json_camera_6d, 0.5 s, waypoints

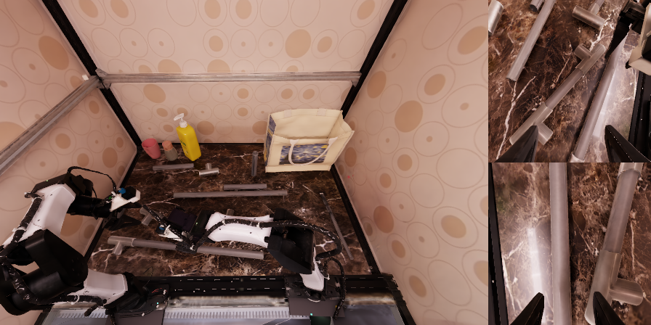R -221 295 680, -46 50 73, 13 -78 61, 49. L -386 185 648, 63 36 69, 33 68 -66, 65. Camera 795, 1 -64 -77
{"right": {"position": [-0.221, 0.295, 0.680], "rotation": [-0.879, -0.377, -0.292, 0.130, -0.779, 0.613], "gripper": 0.049}, "left": {"position": [-0.386, 0.185, 0.648], "rotation": [0.705, -0.640, -0.307, 0.331, 0.679, -0.655], "gripper": 0.065}}

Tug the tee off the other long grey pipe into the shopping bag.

{"right": {"position": [-0.225, 0.304, 0.681], "rotation": [-0.886, -0.356, -0.298, 0.101, -0.774, 0.626], "gripper": 0.048}, "left": {"position": [-0.387, 0.185, 0.649], "rotation": [0.708, -0.635, -0.309, 0.325, 0.681, -0.656], "gripper": 0.066}}
